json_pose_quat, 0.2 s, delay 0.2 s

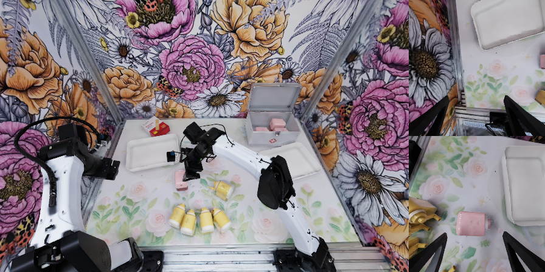R 321 143 119, -12 56 -82, 98 21 0, 93. L 261 427 219, 31 14 -94, -6 -98 -17, 93. Camera -62 58 798, 65 -1 -76, -1 -100 0
{"right": {"position": [0.321, 0.143, 0.119], "rotation": [0.232, -0.600, -0.742, -0.188], "gripper": 0.093}, "left": {"position": [0.261, 0.427, 0.219], "rotation": [0.079, -0.984, 0.044, -0.154], "gripper": 0.093}}

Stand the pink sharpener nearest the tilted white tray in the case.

{"right": {"position": [0.318, 0.151, 0.092], "rotation": [0.228, -0.611, -0.733, -0.191]}, "left": {"rotation": [0.078, -0.984, 0.044, -0.154]}}
